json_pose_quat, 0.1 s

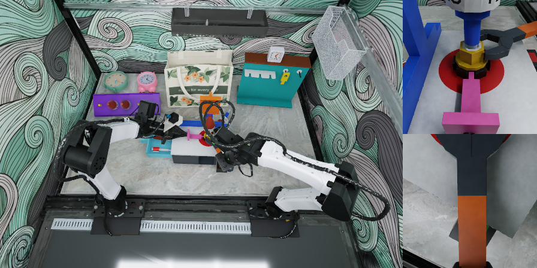R 159 -109 148, 30 16 -94, 48 -88 0, 18. L 278 57 131, -1 -94 -35, -100 1 0, 0. Camera -194 -12 931, 51 0 -86, 1 -100 1
{"right": {"position": [0.159, -0.109, 0.148], "rotation": [0.042, -0.953, -0.246, -0.169], "gripper": 0.018}, "left": {"position": [0.278, 0.057, 0.131], "rotation": [0.405, 0.580, -0.582, 0.400], "gripper": 0.000}}

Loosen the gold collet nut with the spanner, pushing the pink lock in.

{"right": {"position": [0.165, -0.105, 0.148], "rotation": [0.044, -0.952, -0.250, -0.172], "gripper": 0.000}, "left": {"position": [0.276, 0.056, 0.133], "rotation": [0.411, 0.572, -0.584, 0.403]}}
